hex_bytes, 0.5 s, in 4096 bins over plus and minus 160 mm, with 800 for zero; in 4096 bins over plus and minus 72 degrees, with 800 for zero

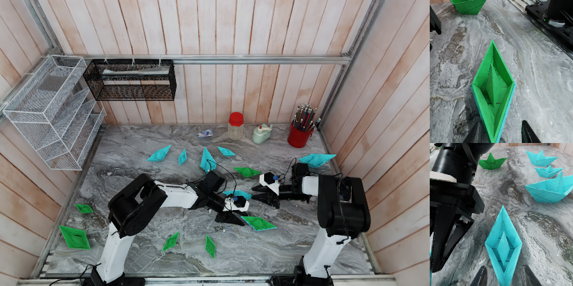R 150 830 452, -93 34 16, 17 0 99, 34. L 98 859 361, 83 46 -33, -36 -3 -93, 34. Camera 901, 0 76 65, 100 1 0

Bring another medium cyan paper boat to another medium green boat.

800800800800800800A008B65636138B67DE759C73
